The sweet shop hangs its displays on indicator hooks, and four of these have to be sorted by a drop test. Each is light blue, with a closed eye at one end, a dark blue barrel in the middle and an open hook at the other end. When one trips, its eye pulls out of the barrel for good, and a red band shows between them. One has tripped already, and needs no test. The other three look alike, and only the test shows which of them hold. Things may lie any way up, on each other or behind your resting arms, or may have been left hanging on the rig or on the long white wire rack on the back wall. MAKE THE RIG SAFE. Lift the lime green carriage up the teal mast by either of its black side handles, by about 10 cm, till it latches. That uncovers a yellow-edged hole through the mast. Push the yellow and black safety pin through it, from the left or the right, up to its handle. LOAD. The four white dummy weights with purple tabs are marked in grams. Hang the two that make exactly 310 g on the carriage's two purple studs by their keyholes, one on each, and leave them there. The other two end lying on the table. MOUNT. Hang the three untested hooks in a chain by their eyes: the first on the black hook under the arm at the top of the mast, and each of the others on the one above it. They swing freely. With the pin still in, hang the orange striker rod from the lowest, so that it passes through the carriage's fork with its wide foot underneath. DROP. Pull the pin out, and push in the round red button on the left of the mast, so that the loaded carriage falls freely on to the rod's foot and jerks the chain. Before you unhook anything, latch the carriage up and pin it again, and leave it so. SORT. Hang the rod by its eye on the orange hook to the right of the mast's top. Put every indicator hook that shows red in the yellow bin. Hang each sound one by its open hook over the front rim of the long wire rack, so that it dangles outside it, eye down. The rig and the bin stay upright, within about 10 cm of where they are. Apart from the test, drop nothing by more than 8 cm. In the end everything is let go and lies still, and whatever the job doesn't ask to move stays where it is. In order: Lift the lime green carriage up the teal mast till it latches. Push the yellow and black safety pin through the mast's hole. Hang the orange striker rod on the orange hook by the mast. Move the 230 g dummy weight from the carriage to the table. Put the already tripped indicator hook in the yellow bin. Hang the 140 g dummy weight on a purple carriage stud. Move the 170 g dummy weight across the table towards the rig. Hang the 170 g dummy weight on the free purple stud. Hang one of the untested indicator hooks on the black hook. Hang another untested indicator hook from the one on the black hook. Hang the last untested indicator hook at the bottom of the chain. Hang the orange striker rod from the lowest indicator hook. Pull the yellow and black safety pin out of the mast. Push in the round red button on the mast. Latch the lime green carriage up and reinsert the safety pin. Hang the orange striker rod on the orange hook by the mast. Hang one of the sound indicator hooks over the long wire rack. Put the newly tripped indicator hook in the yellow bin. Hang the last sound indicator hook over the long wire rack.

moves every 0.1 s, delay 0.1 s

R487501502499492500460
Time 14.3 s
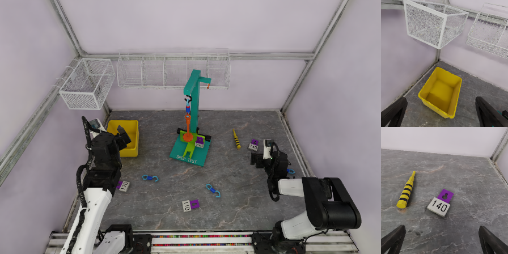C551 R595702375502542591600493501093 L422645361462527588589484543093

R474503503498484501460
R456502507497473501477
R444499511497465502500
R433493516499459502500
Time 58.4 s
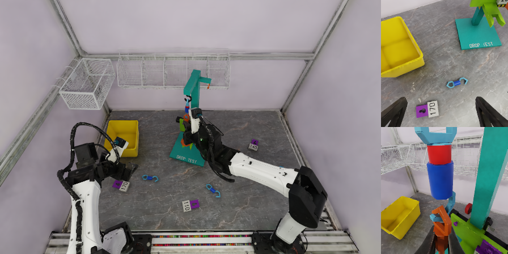C551 R498646378453514587588510546015 L436672343531572562590499456093

R501484480502502504490
R500487477501501504490
R500492476500501503490
R503496482
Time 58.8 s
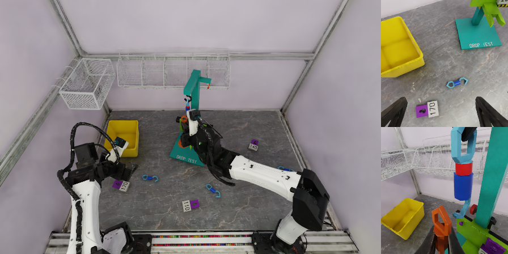C551 R495642372452511587588511547015 L436672343531572562590499456093

R506500489
R508502495
R508502496
R508502496
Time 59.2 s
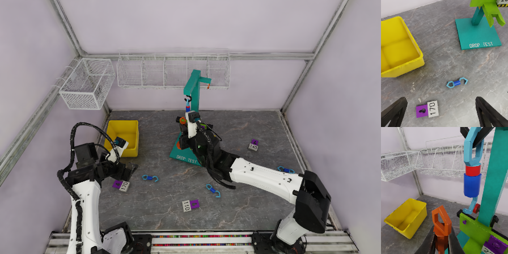C551 R495642370452511587588511547015 L436672343531572562590499456093

R506500496
R503499497
R501498498
hold
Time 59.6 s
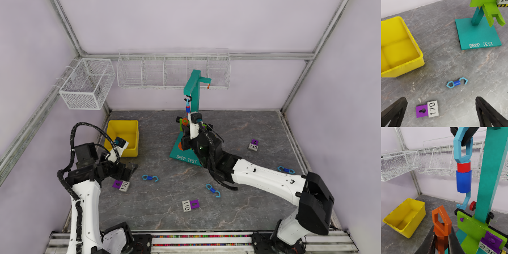C551 R497642369454511588589512545015 L436672343531572562590499456093

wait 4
R507499496500499499490
R515497492500498497490
R528487494501497497490
R537476500502496497490
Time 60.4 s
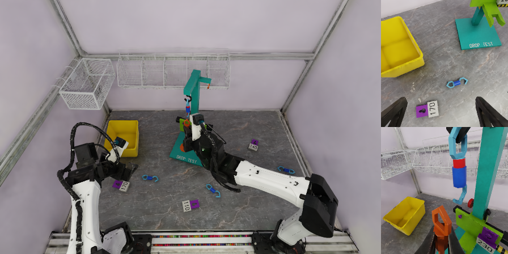C551 R501641367453512588588512545015 L436672343531572562590499456093

R539466520503496497490
R537464538503496496490
R524468549502497496490
R512468550502496497490
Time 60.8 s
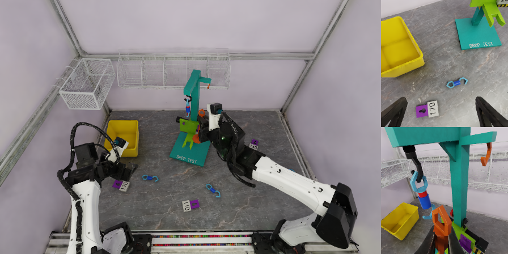C551 R516628376455508589589511544015 L436672343531572562590499456093

R501480545502496497490
R498493541500496496490
R499503533500497496490
R500504528500498497490
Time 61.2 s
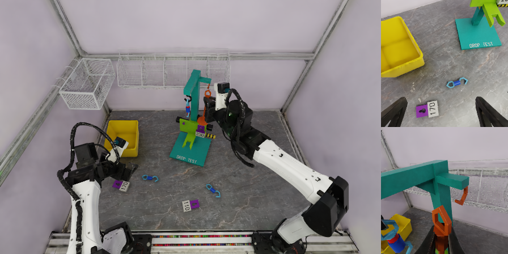C551 R518621387455506589589511544015 L436672343531572562590499456093

R499503519500498497490
R498500513
R497499509
R497500508
